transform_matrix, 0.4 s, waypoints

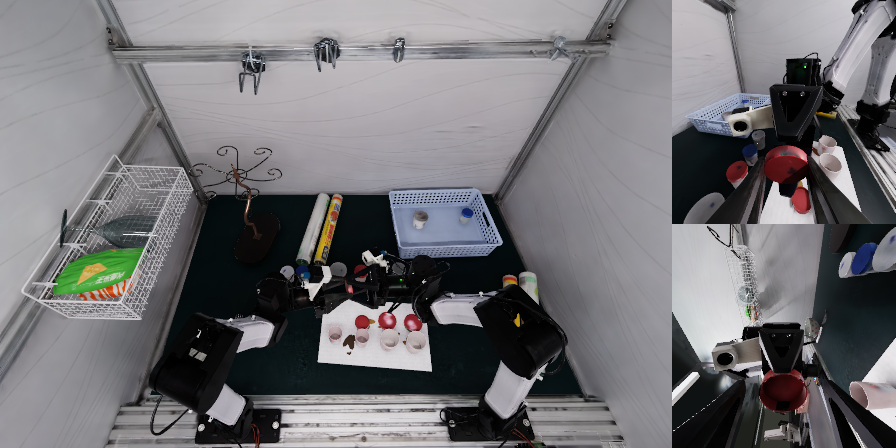R 280 26 178, -4 100 0, -1 -1 -100, 79. L 279 40 181, 22 -98 0, -98 -22 0, 42. Camera -83 62 905, 62 0 -78, -1 -100 -1
right matrix: 0.999 -0.013 -0.041 0.280 0.041 -0.005 0.999 0.026 -0.013 -1.000 -0.005 0.178; gripper: 0.079
left matrix: 0.002 -0.976 0.216 0.279 -0.004 -0.216 -0.976 0.040 1.000 0.001 -0.004 0.181; gripper: 0.042

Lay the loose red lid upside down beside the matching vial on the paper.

right gripper: 0.039
left matrix: 0.004 -0.976 0.216 0.279 -0.005 -0.216 -0.976 0.040 1.000 0.003 -0.005 0.181; gripper: 0.031
